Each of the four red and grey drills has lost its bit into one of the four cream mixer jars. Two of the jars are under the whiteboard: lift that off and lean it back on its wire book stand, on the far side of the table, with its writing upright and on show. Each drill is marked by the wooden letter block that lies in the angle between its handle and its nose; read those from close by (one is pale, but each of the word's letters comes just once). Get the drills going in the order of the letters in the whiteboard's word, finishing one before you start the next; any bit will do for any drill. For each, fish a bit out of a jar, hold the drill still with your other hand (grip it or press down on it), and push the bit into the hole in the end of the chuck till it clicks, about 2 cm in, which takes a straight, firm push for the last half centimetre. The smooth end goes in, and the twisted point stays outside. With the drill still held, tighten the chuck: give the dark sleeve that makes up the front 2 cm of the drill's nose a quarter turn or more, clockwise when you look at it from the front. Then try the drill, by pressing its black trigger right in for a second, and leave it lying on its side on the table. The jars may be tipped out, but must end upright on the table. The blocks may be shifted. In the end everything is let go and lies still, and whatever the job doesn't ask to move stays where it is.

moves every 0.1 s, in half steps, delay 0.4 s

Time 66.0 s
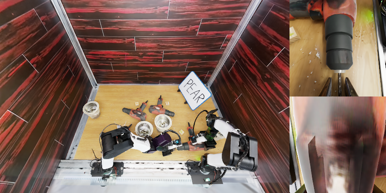C551 R601720318491597480488519597068 L550719314573567514514505401019

L463542489491500518500
L467536488492498515500
L469534489492498513500
L470532491492498513500
L470532491494498513500
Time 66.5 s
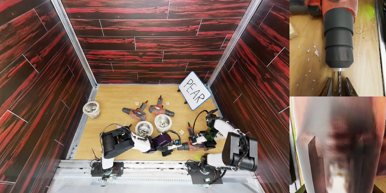C551 R601720318491597480488519597068 L549720314572569513514504401019

L472530490494498513481
L474526491493500511481
L475526495495498510493
L477524493495500510500
L477524493495500510500
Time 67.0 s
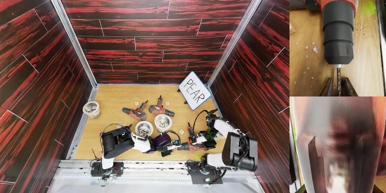C551 R601720318491597480488519597068 L548721313571570512514504401013

L479524494495500512500
L481522493495500510498
L482522495495500510498
L482520495497500509498
L482520495497500511498
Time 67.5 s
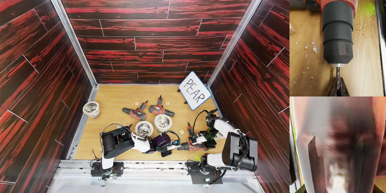C551 R601720318491597480488519597068 L548722313571569512514503401003

L482520495497498511498
L482520495497498511498
L482520495497498509498
L482520495497498511498
L482520495497498511498
